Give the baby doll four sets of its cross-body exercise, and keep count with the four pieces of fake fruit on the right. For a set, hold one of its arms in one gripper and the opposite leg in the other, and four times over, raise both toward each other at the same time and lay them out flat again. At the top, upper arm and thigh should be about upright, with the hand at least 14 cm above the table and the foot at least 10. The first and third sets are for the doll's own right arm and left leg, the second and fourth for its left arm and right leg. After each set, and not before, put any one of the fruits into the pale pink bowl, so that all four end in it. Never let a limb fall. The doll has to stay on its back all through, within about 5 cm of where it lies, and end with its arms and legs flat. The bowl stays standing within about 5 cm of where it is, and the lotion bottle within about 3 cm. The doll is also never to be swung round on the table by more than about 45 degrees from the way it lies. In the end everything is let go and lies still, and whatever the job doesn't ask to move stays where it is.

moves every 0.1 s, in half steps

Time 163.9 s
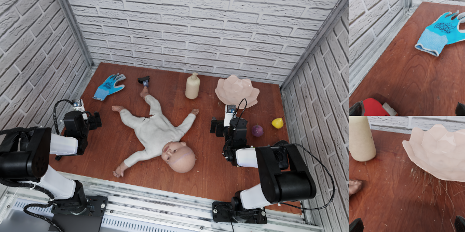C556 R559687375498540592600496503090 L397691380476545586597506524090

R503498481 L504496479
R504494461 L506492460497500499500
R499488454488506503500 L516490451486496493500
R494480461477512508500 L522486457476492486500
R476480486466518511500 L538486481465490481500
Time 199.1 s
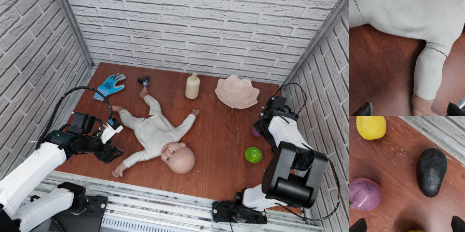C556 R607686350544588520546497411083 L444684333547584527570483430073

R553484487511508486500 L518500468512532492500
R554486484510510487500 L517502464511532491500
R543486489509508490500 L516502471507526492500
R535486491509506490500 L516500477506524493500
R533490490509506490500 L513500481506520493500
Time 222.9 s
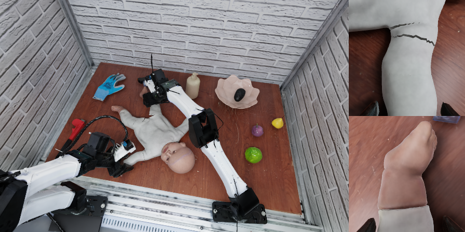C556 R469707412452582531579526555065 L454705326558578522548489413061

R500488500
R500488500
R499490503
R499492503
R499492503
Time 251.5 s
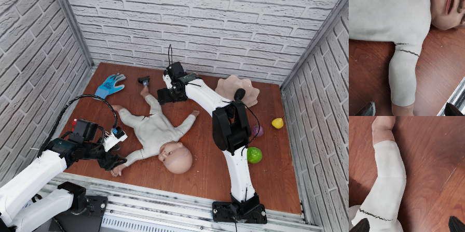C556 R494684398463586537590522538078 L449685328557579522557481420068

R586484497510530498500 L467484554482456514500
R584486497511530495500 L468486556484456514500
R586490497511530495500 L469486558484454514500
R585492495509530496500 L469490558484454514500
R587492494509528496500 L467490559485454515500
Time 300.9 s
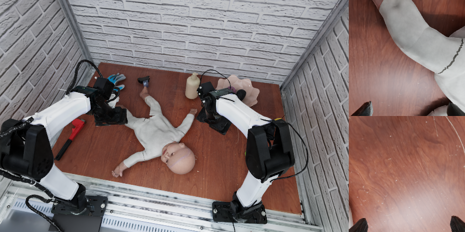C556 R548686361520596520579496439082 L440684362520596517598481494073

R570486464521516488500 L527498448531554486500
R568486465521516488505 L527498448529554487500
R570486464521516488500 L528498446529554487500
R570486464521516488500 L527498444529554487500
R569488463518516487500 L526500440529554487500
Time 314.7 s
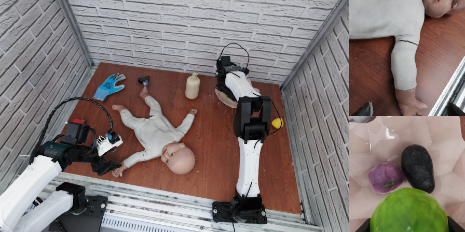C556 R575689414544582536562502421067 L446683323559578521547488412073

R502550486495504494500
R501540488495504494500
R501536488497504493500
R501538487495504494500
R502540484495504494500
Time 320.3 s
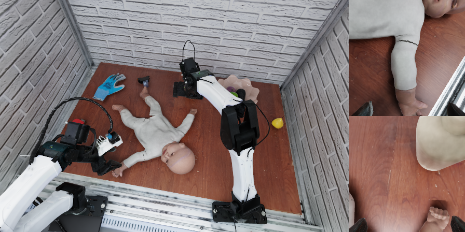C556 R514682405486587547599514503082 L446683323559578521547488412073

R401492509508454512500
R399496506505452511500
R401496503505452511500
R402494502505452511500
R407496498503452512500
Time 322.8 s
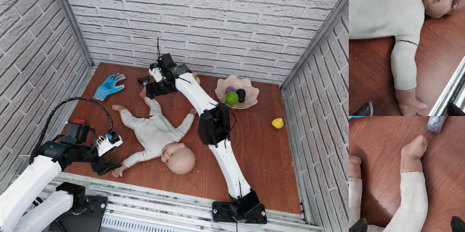C556 R477682405451583528578526557082 L446683323559578521547488412073

hold
hold
hold
hold
hold
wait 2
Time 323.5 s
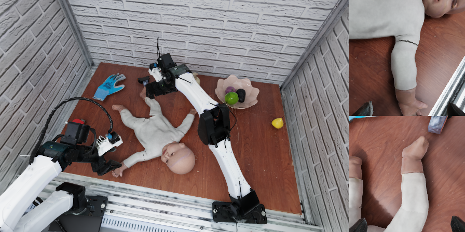C556 R477682406451582528577526558082 L446683323559578521547488412073

hold
hold
hold
R493522510 L511518515
R484540518500502500500 L520536530503500501500
R479562516 L526556530
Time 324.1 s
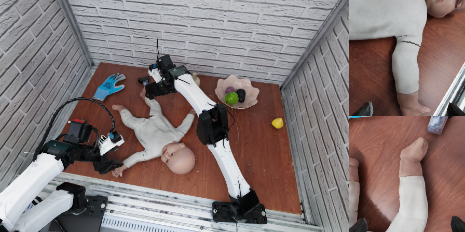C556 R476686407451583528577526557082 L447687324559579519546487412073

R480568509500506500500 L529566522505496502500
R479558507503506501494 L527560521509494500494
R477540512508506503494 L527544525513494499494
R479522521511506504500 L521534528512494497500
R485522520510504502491 L520526524512496497491
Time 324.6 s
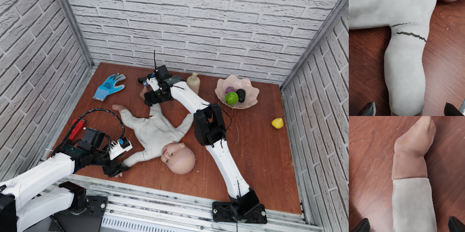C556 R473699407451583527578527557075 L451700325557580518547486413066

R490520517507504501494 L514522518512496497494
R494522511504504500495 L513518514510498498500
R495524509 L511516510507498497500
R496522506 L510516509505498498500
R496520506 L511516506505498498500
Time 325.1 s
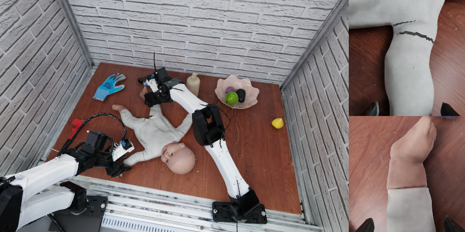C556 R471703409450582529577527557068 L452704326557579520548488413061

R495520504 L511516504
R497518503 L509514505505500498500
R499514503 L507508506
R501510502 L505502506
R501506502 L504498505
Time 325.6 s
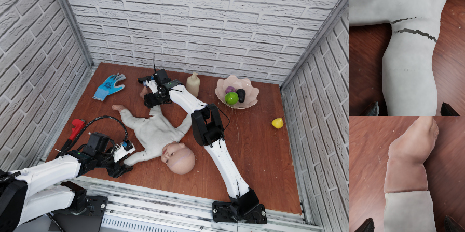C556 R471704409450581529577527557068 L453706326558579521548488413061

R501506502 L503500503
R501506502 L503500501
R500506500 L504500500
R500506500
hold
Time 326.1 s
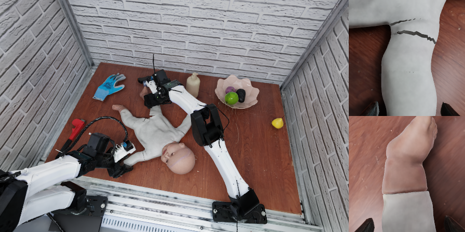C556 R471705409451582530578526556068 L454706326558579522548489413061

hold
hold
hold
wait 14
R500496500500500500494 L500500500500500500494
R500496500500500500494 L500500500500500500494
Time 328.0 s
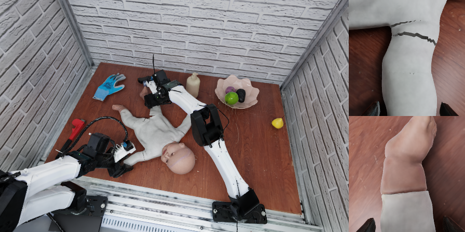C556 R471706409451582530579526556064 L454706326558578522548489413057

R500498500500500500488 L500500500500500500488
R500498500500500500488 L500500500500500500488
R502498499500500500488 L500500500500500500488
R503500501499500498488 L500500500500500500488
R504502498499498498488 L500500500500500500488
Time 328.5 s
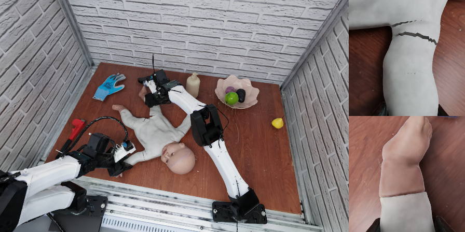C556 R470705409450581531579527555050 L454706326558578523548490413043

R505504496498498496488 L500500500500500500488
R505502496498498496488 L500500500500500500494
R505504496498498496494 L500500500500500500494
R505502496498498496494 L500500500500500500494
R505502496499498498494 L500500500500500500504
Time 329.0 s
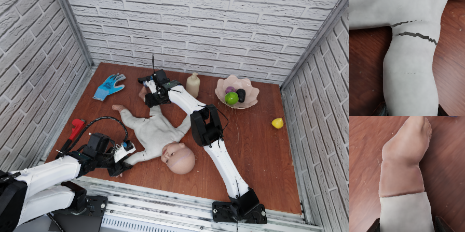C556 R470705409451581530579527556049 L454706326558578523548490413043

R503502497499498498504
R503504497
R502504495
R503502497
R503504497
R503502497
R503502497
R503502497
R503502497
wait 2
R501502497
hold
R496482506504500500500 L492496493496500506500
R492464517510500502500 L485494487492500512500
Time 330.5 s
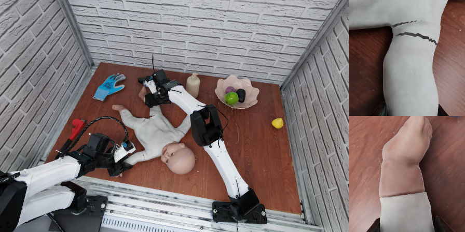C556 R470705409450582530578527557049 L454705326558578523548490413043

R489442520518500507500 L479486483486500524500
R486424528527500512500 L474482481479500536500
R485402524539500518500 L477474484474500545500
R484382523547498521500 L478468486470498551500
R482364514552496523500 L484464488467498554500
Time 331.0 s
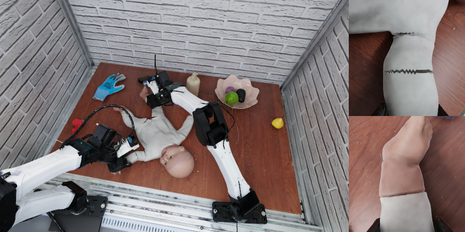C556 R472703408449579533577524559049 L454699326546588516548490413043

R473350512554494528500 L488456492467496554500
R469340503556490532500 L495454498468494551500
R463358506546492530500 L489470494478492538500
R462358497546488530500 L492470497478492538500
R463368486547486532500 L496468500477492541500
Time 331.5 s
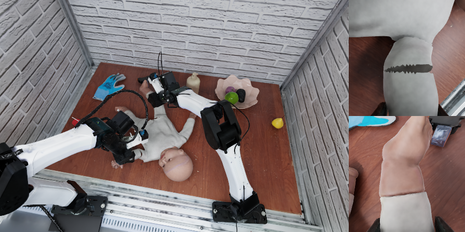C556 R475690405442567547573517566049 L457691327521598500550490414043

R468366473551482532500 L506456508474494549500
R471366465552478534500 L511458510474494549500
R471374456550474534500 L511460510475492551500
R475394454550472534500 L509466509475492551500
R479408453549470535500 L507468510475492551500
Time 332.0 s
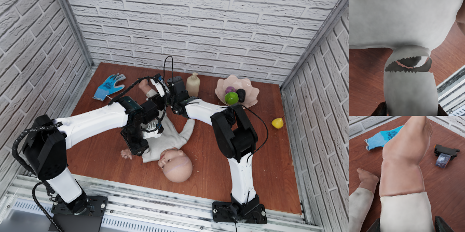C556 R477678397431548554566510575049 L465685332494599485552491415043

R482430460541472532500 L508474514479494542500
R482448464534472527500 L511478515482494534500
R480468480523480518500 L508486514490494517500
R479484492513488510500 L507494516499496503500
R475498507500498500500 L497500512510498487500
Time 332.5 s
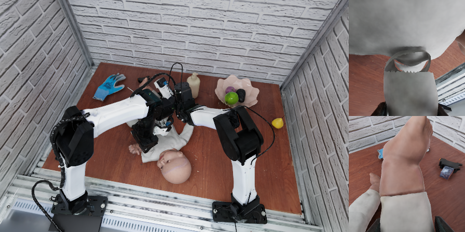C556 R478676394424536554560508580049 L470685334481596478555492417043

R471510519490504493500 L491504509517498475500
R466518533482510488500 L478508501521498464500
R462524541479514487500 L471510498524498461500
R463530545476516486500 L468516497523500459500
R464530547475516487500 L470522496525500458500
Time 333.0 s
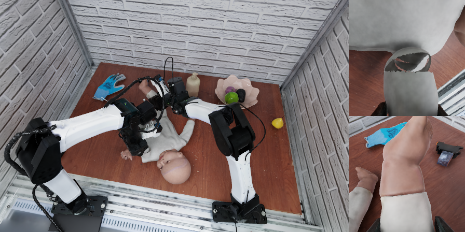C556 R476683400432552551566513574049 L464686331504600491554490417043

R465534544475516489500 L475528498525502458500
R467536543476516491500 L478534501525502458500
R469536538477516493500 L485538505526502460500
R468534536477514493500 L493540510527502457500
R470530531478514495500 L506540519528502455500
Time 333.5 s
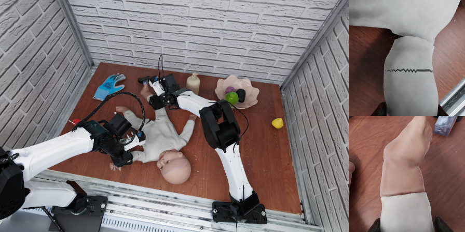C556 R475697404444572540573520565049 L454694325525597503553489416043

R471528528480514496500 L521532528532504449500
R474522525483514497500 L531518534536504442500
R475524522484512498500 L533508535537504440500
R473516527487512499500 L532502532533504446500
R468508532490512502500 L526500528530504454500
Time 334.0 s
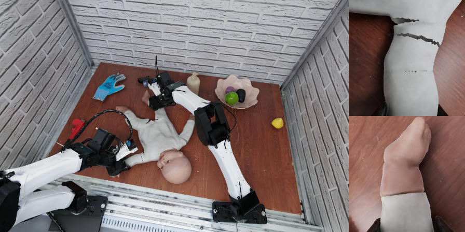C556 R475704404453584527577524560049 L452704324547587516550489414043

R461484546501512508500 L516500517520502471500
R456468555513512514500 L502506505510502487500
R457450556526510519500 L494492501497502508500
R456430559537508525500 L489482496489502520500
R456408555548506529500 L490464498482502534500
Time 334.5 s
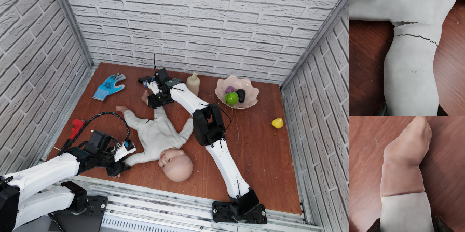C556 R474704405454585525577524559049 L452703324550585518549489414043

R455384551557506534500 L491456500478500543500
R456362544560502537500 L497450503475498546500
R457346532563500538500 L501446506473498547500
R457358532551498532500 L497464503481496535500
R460350518551494532500 L502464504482496532500
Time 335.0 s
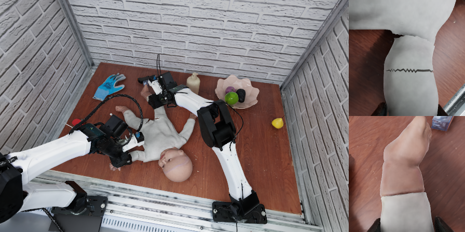C556 R474697406446574540575520563049 L455694326528596505550490414043

R460348505552490534500 L504462505481494535500
R466346489558488536500 L514454511476496544500
R470342476558484536500 L519452513475494546500
R472356467555480535500 L516458512473494547500
R471374460553476535500 L511464510472492550500
